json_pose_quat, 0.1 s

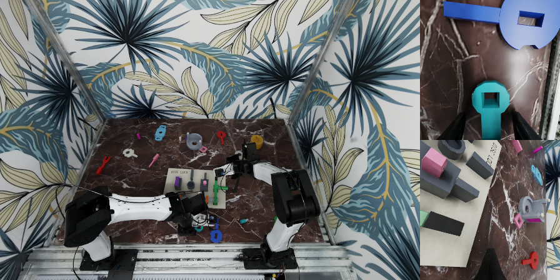R 373 -135 70, 37 68 -63, 73 20 65, 0. L 117 -2 16, 0 -19 -98, -100 -1 0, 53. Camera -113 -65 890, 62 -1 -79, -1 -100 1
{"right": {"position": [0.373, -0.135, 0.070], "rotation": [0.017, -0.464, -0.775, -0.430], "gripper": 0.000}, "left": {"position": [0.117, -0.002, 0.016], "rotation": [0.066, 0.706, -0.702, 0.065], "gripper": 0.053}}

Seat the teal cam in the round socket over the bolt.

{"left": {"position": [0.115, 0.003, 0.014], "rotation": [0.065, 0.707, -0.702, 0.057]}}
